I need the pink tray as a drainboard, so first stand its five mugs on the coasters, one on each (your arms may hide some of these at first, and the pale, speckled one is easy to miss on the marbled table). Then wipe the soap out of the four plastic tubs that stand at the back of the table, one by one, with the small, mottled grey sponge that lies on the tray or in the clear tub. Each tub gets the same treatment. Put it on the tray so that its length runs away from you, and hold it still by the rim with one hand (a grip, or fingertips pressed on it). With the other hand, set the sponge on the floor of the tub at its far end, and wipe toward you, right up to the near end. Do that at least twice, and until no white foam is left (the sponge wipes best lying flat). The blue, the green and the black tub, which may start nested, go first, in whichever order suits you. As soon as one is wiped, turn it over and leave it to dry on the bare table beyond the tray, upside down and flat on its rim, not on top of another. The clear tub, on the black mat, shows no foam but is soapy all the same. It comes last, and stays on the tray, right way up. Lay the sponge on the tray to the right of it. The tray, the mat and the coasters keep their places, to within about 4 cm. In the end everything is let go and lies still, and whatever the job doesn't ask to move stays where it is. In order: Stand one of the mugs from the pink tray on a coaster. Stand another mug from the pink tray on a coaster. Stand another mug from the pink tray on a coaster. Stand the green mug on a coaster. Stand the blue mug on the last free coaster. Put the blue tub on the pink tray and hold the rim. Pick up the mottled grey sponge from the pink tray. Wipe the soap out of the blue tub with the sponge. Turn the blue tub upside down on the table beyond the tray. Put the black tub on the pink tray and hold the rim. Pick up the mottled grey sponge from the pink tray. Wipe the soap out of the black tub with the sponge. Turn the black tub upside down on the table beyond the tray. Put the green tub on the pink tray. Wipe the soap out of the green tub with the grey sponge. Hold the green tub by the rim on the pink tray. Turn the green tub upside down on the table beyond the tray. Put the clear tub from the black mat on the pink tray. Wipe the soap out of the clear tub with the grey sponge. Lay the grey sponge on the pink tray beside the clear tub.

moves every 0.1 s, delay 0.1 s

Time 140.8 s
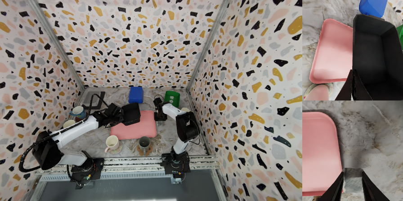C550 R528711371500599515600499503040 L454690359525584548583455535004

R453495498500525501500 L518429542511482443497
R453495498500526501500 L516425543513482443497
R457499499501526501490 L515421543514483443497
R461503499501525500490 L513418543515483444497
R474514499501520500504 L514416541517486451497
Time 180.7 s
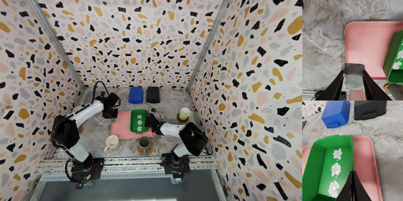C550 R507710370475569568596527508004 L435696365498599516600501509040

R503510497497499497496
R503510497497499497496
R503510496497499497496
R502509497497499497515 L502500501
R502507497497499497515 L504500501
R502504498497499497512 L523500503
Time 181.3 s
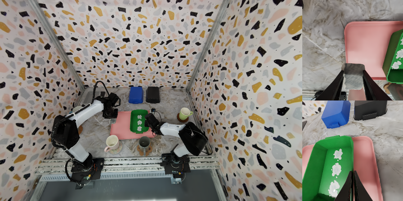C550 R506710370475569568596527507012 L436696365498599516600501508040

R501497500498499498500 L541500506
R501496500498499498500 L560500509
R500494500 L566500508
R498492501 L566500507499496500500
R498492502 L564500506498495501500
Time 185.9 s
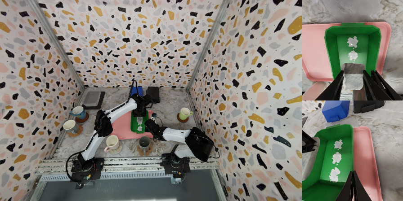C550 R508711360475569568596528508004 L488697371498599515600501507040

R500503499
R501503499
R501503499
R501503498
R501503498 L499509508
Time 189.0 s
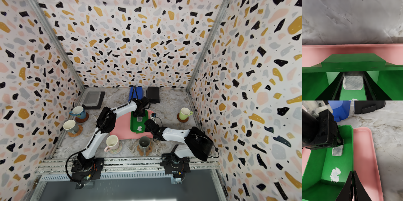C550 R507711361474568569596528508004 L486720384501598520600497508040

R502503498 L497500439490500503500
R502503498 L498500442491500502500
R502503498 L499499457492499500500
R502503498 L499498462492499500500
R501503498 L499498463492499500500
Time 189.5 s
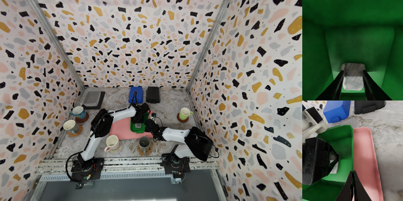C550 R507711361474568569596528508004 L484720369498599517600500507040

R501503497 L499497463491499500500
R502503498 L499497461490500500500
R502503498 L499498463490500500500
R502503498 L499497464490500500500
R501503497 L499497466490500500500
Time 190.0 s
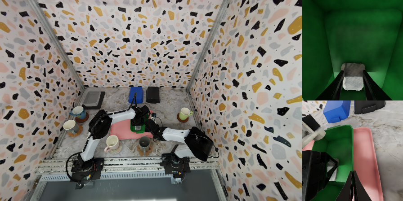C550 R507711361474568569596528508004 L484720363498599516600500508040

R502503498 L499497468491500500500
R502503498 L499496468491500500500
R502503498 L499496468491500500500
R502503498 L499496469491500500500
R502503498 L499496472491500500500
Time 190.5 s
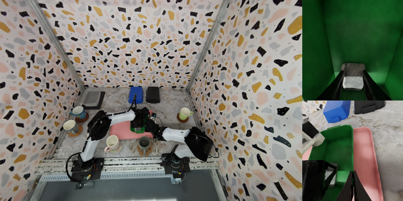C550 R507711361474568569596528508004 L484720359498599514600500508040

R502503498 L499496473491501500500
R502503498 L499495474491501500500
R502503498 L499495474491501500500
R502503498 L500500500500500500500
R502503498
R502503498
R502503498 L500500496
R502503498 L500500496
R502503498 L500500497
R502503498 L499500497
R501503497 L499500497
R501503497 L500500497
R502503498 L500500498
R502503498 L500500498
R502503498
R501503498
R502502498 L501494505
R501502498 L501488511
R501502498 L502477523501501500500
R502503498 L504466534
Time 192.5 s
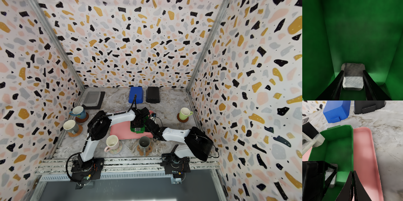C550 R507711361474568569596528508004 L484720359498599513600501508040

R502503498 L505465552504501499500
R501503498 L505468564505500499500
R501503497 L502485562504501500500
R501502497 L499499554
R502502498 L496506533
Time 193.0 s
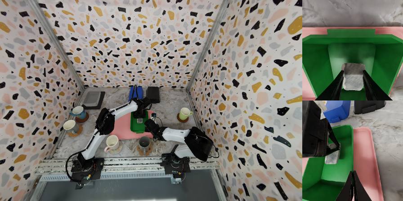C550 R507711361474568569596528508004 L487714379499599515600499509040

R502503498 L497504519
R502503498 L499494510
R501502498 L502486511504501498500
R502502498 L502486511504500498500
R501503498 L503486511504500497500
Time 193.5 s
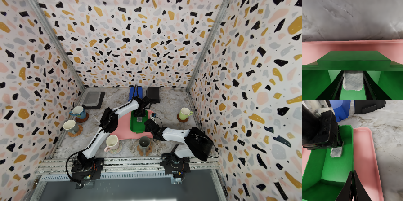C550 R507711361474568569596528508004 L486720383496599512600503507040

R501503498 L503486511505499497500
R501503497 L503486511505499497500
R501502498 L502487511504499498500
R501502498 L501488509504499498500
R502503498 L500493506
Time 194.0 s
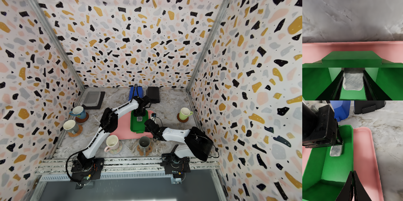C550 R507711361474568569596528508004 L486717385498599513600501507040

R501503498 L498500501
R501502498
R501503498
R502503498 L499502500
R502502498 L499506501
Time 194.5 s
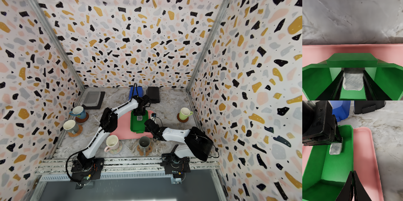C550 R507711361474568569596528508004 L486717385498599514600501507040

R501502498 L500510502500500500500
R501503497 L501513503
R501503497 L501512501
R501502498 L500515497499500499500
R502502498 L499511484
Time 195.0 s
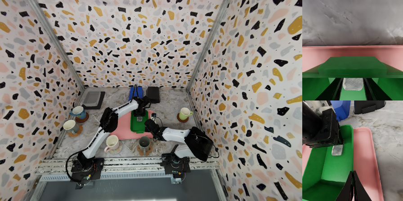C550 R507711361474568569596528508004 L486720385498599514600501507040

R502502498 L499510472497500500500
R501502498 L499509459496500501500
R501502498 L498510451494500502500
R501502498 L499510442492501502500
R501503498 L501511442492500502500
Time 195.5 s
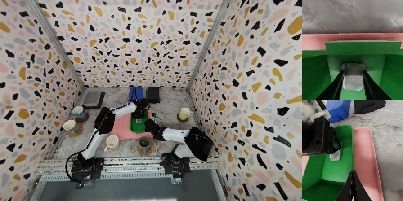C550 R507711361474568569596528508004 L484720379500598518600499508040

R501502498 L501510456493499501500
R501502498 L500510460492499501500
R501503498 L499510462492499500500
R501502498 L498510463491499501500
R501502498 L498510462490500501500
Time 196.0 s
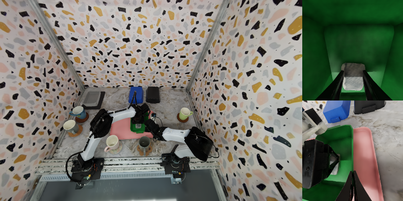C550 R507711361474568569596528508004 L484720368500599517600499508040

R501502498 L498510463490500501500
R501502498 L497509464490500501500
R501502498 L498510464490501502500
R501503498 L498510467490501502500
R501502498 L498510468490501501500
